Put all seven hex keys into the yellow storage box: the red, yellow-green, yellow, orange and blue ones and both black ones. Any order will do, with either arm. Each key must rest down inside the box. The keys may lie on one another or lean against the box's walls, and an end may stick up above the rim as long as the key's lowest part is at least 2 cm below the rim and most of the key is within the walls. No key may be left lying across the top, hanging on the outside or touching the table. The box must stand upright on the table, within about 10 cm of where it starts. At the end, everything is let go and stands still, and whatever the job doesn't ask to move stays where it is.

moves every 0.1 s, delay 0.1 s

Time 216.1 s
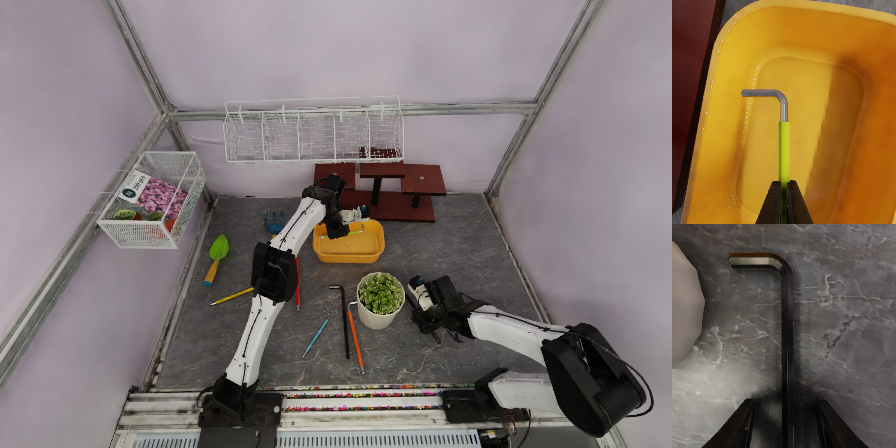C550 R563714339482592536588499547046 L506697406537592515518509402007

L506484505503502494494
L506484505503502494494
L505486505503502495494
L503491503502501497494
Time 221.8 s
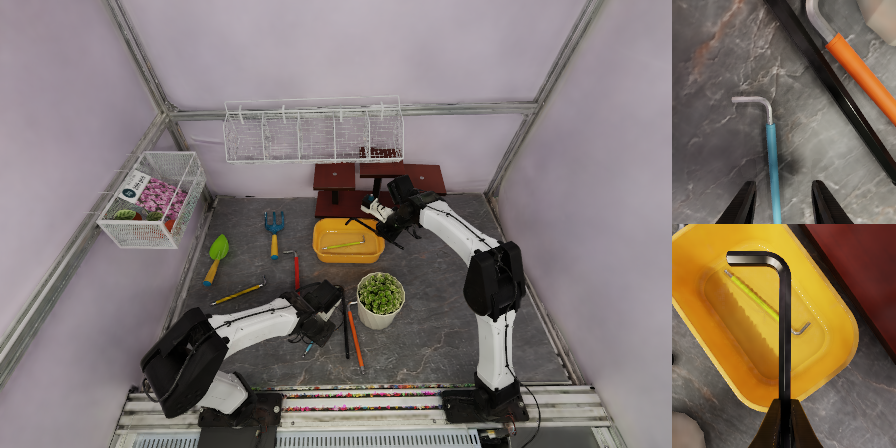C550 R533684396464589528557497582008 L487711326518597516582495443042

R465505515500493503492 L495509503505495501500
R467506513500493503492 L495508503504497502500
R472507509499494503492 L494508502504497503500
R476507508499495503492 L492509500503497503500
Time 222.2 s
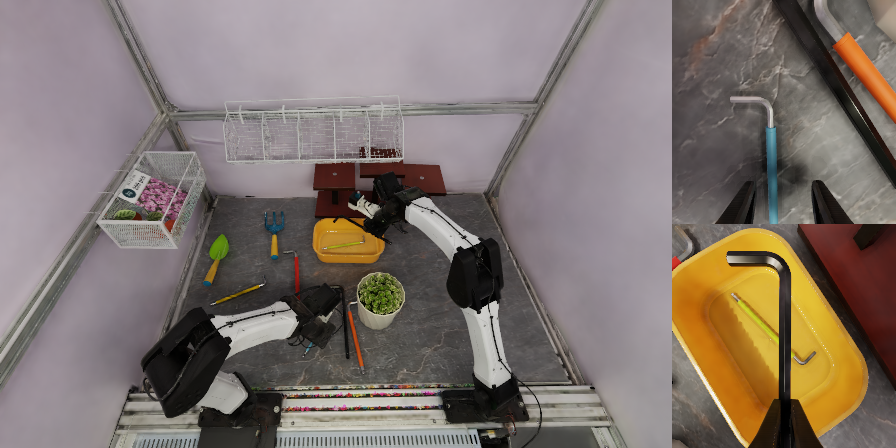C550 R524685402461588528553497585008 L488712327519596519583494445042

R479506507499496502492 L491509499503498503500
R481506505499496502492 L491508499502498504500
R484505503499497502492 L492506499502498504500
R487506502499497502492 L492506499502498504500
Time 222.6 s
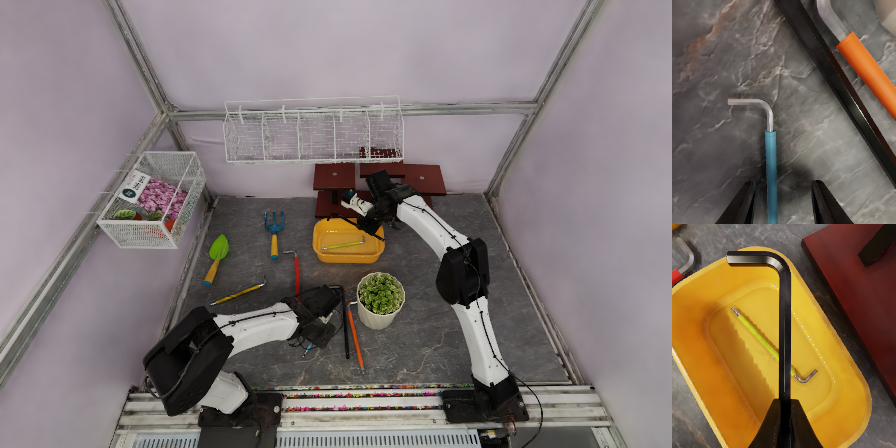C550 R520686404461588528552496586008 L488714327519596519583494445042

R488507503499497502492 L492505499502498503500
R487508505499497502492 L492505499503498503500
R486508505499497502492 L492505499502498503500
R487509503499497502492 L495503500502499502500
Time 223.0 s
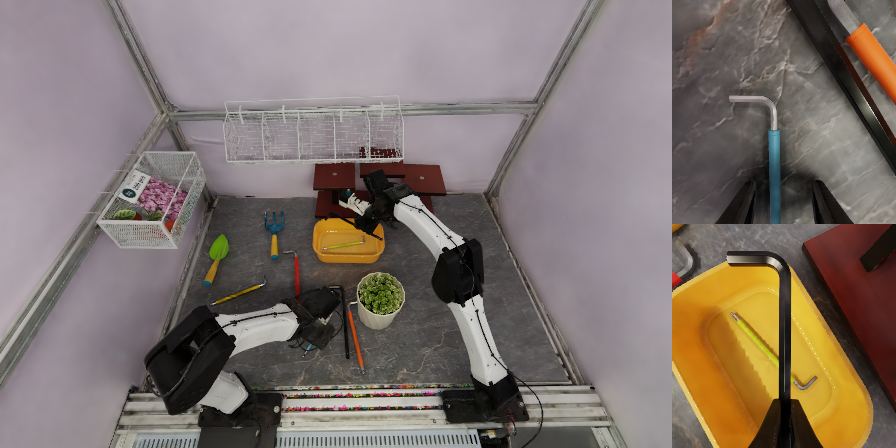C550 R518687406460588527551496586008 L486715327518596520584496446042

R489507500499498502492 L497501501
R491505499499498502492 L496502500
R492504499499498502492 L497501499
R492504500499498502492 L497501499
